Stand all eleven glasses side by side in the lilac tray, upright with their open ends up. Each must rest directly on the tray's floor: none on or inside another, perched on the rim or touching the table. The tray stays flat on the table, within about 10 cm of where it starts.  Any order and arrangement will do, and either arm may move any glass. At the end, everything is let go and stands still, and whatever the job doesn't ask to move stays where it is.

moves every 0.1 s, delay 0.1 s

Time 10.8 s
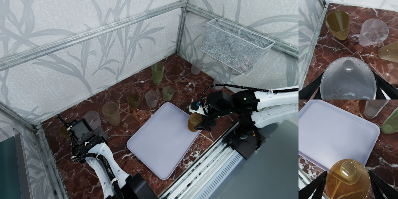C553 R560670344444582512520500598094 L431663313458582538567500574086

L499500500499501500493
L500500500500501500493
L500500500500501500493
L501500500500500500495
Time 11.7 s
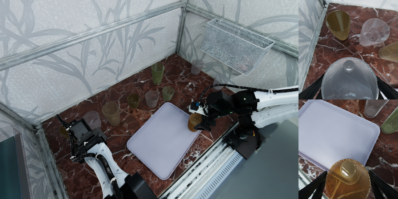C553 R560670344445582512520499598094 L430664313458582538567500574082

R499471501 L502492500
R499463501 L502485500
R500464505500501500500 L508474503500501500500
R501471509 L512463505501503501500
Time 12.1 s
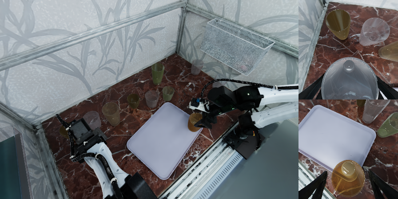C553 R558659344443581512520500598094 L431662313459583537567500574082

R498481521500504498500 L529459511501508501500
R493489533500506497500 L545458516502512501500
R484497547500509498500 L560465520501518501500
R477501555500510500500 L565473520501521500500
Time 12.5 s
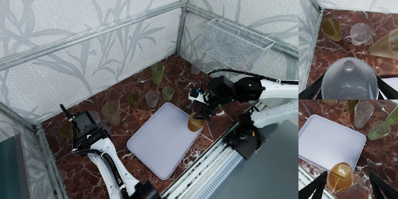C553 R556655355447583518530499595094 L442652319463582543576500565082

R471504560500512502500 L567481520500525500500
R466503562501512504500 L568486520500527500500
R462503561503511506500 L569489521501529501500
R460505560503510507500 L570490521501530500500
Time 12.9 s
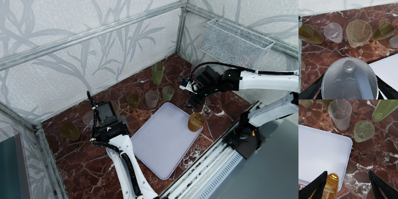C553 R549660374454585525546499589094 L463649327476583550591501542082

R463505552503507507500 L569494521501530500500
R467505545503505506500 L569497520501529500500
R475500532503503506500 L564502520502525500500
R481498524503501505500 L560507521502521500500
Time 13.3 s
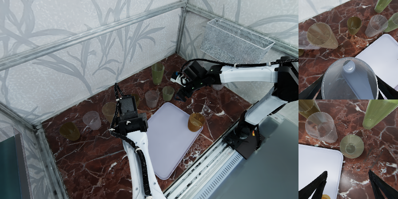C553 R540664388455584529552499585094 L486649333493583555599501512082

R488496515502500504500 L544515518502515500500
R492496510502499504500 L532521515502510500500
R495496506502499503500 L518519510502505500500
R496497505501499503500 L511516507502503500500
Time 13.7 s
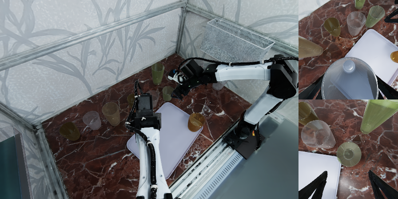C553 R538664390453583531553499585094 L498654337501584555600500498082

R497498504 L506508506503502500500
R497498504 L503503505
R497498503 L502501503
R498499501 L502502502
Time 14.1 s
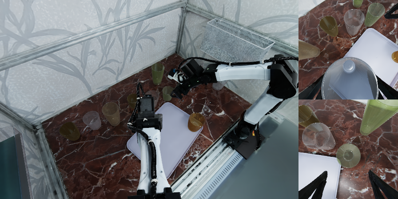C553 R538663391452582531553499585094 L499656338501583556600501497082

L503502501
L503503501
L502502500
L502501501
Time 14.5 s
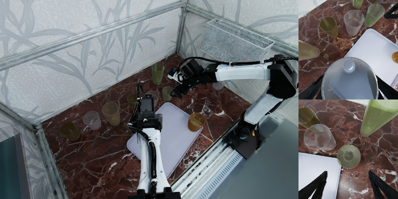C553 R537663391451582531552499585094 L499656338501582557600501497082

hold
hold
hold
hold
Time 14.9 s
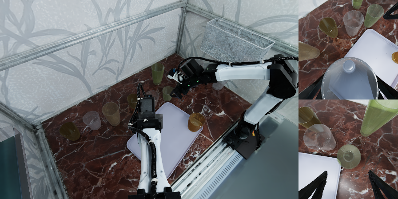C553 R537663391451582531552499585094 L499656339501582557600501497082

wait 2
R498507502 L501504499
R496513503 L501508499
R489523508 L501512499
R484530511 L501514500500501499500
R480529514 L501511502
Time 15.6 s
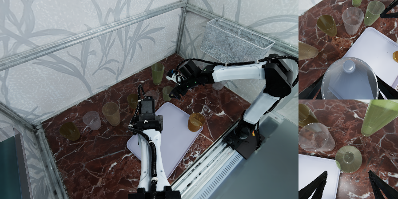C553 R535669393452583530552499585094 L500660338502582557600500496082

R476522515 L500508502
R477506515503500503500 L499503503
R479497513504500504500 L499500503
R487494507503500503500 L498500502
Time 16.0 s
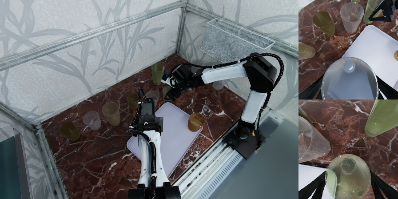C553 R529676397453583530552499585094 L500662338503582557600500495082

R493496503 L498500501
R497499501501500500495
R498500500501500500495
R498500500501500500493
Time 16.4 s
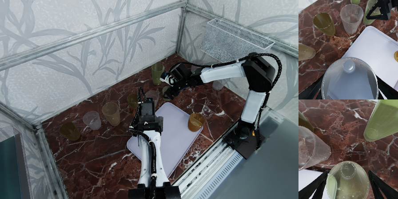C553 R528675398451582531552499585090 L501661338503582557600500495082

R499500500501500500493
R500500501500500500493
R500500500500500500493
R500500500500500500493
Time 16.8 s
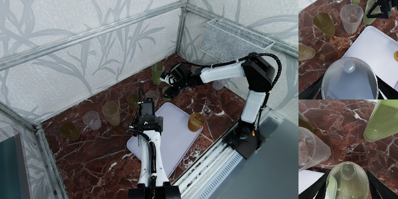C553 R527675398451582531552499585080 L501662338503582557600500495082

R500500500500500500493
R500500500500500500493
R500500500500500500493
R500500500500500500493
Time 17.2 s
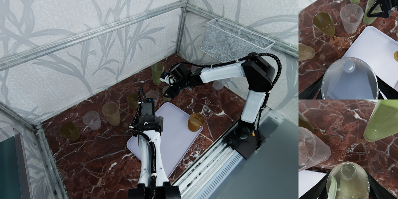C553 R527675398451582531552499585072 L501662338503582557600500495082

R500500500500500500495
R500500500500500500495
R500500500500500500506 L500500500500500500514
L500500500500500500513
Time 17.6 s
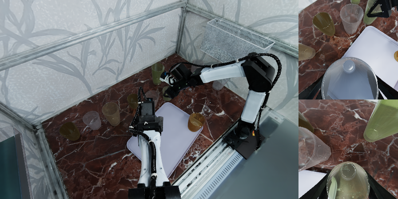C553 R527675398451582531552499585072 L501662338503582557600500495085

L500501500500500500509
L500502499
L500502498
L500502498
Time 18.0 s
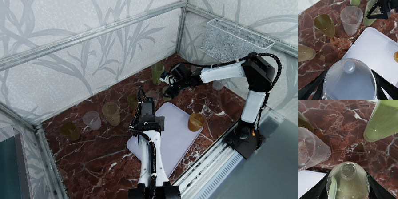C553 R527675398451582531552499585072 L501661339503581558600500495094

L501502498
L500502498
R500493503 L500495498
R500485506 L500487498
R500473509 L501475498
R502464510 L500461500
R508466501500497499500 L498453502
R512469489499494499500 L497453499501499500500
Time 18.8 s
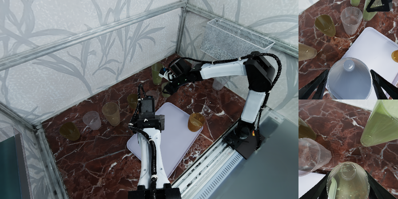C553 R526667402451581532553498585072 L500655339503582557600500495094

R515475464499485499500 L492459496501497500500
R514475446499477500500 L486464494500495500500
R509481430499467500500 L468471494500488500500
R501490417499460499500 L453475496501482500500
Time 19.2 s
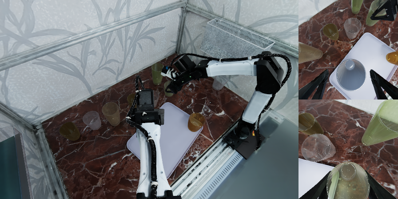C553 R529661392447581525538497592072 L497647340501583556600500498094

R489498414498457499500 L439483498501475500500
R484503415498458499500 L432490499500470500500
R475505425498467500500 L431500502500470501500
R469508435498475500500 L431507504499470501500
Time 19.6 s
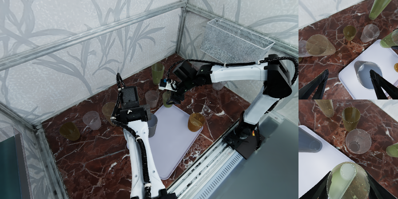C553 R522661368442582502499496600072 L477644340488583555597499524094

R469514453498485500500 L440508506500476501500
R470516468498493501500 L448504510503481502500
R479512483498498502500 L462497510504488503500
R485506491499500503500 L473493510505493503500
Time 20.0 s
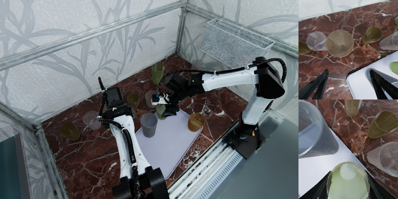C553 R514668355446584493485498599072 L461651340478585548591499542094

R490499497499501503500 L482489509505496503500
R493495498499501503500 L488488508504497503500
R495495497 L492488507504498503500
R496496497 L493489506503498503500
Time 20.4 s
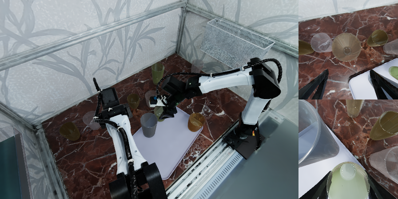C553 R513669355444583493485498599072 L459651341477584549590499544094

R496496497 L493490505503498502500
R497496497 L493490505503498502500
R497497497 L494491504502498502500
R498498497 L495494502
